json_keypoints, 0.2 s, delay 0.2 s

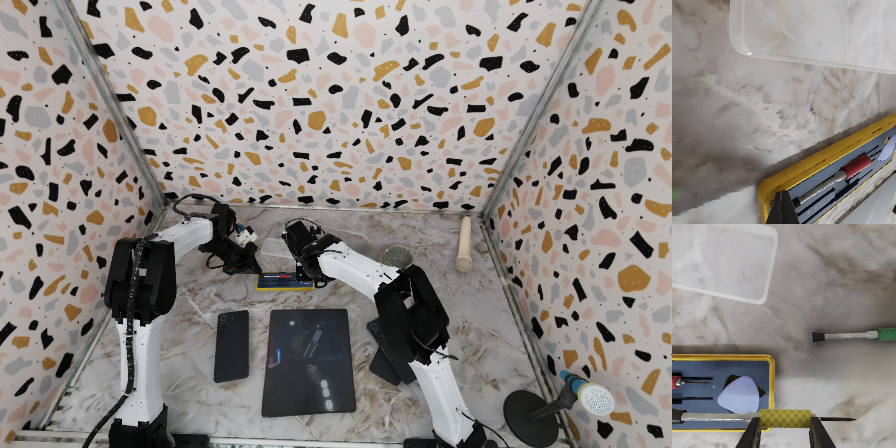R 420 -2 61, 45 1 -89, 5 -100 2, 29. L 447 172 25, 5 -56 -83, 4 -83 56, 0. Camera -99 -40 831, 68 -1 -74, 1 -100 3
{"right": {"points": [365.7, -3.2, 168.5, 418.7, 22.1, 61.0, 420.9, -26.9, 61.8]}, "left": {"points": [441.7, 238.6, 124.2, 447.5, 163.7, 30.1, 446.7, 180.3, 19.0]}}

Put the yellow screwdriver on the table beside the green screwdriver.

{"right": {"points": [386.4, -71.7, 160.2, 436.7, -44.8, 52.5, 441.0, -87.3, 52.3]}, "left": {"points": [439.8, 238.7, 118.7, 444.6, 166.3, 22.7, 443.8, 183.1, 12.0]}}
